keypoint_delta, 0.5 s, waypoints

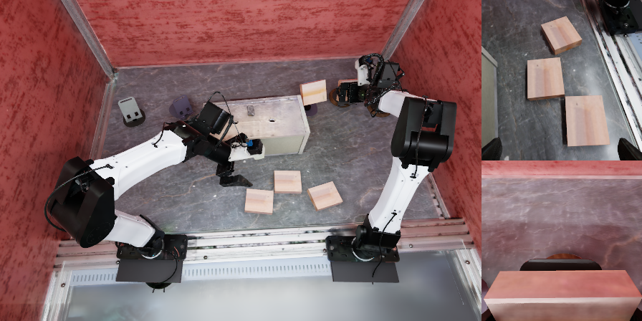R 389 768 683, -15 65 74, 99 6 15, 86. L 18 696 333, 74 67 -10, -14 0 -99, 95. Camera 845, -1 89 46, 100 1 0

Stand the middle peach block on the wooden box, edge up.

R499508497540514496460509485 L517548456488516502482516512
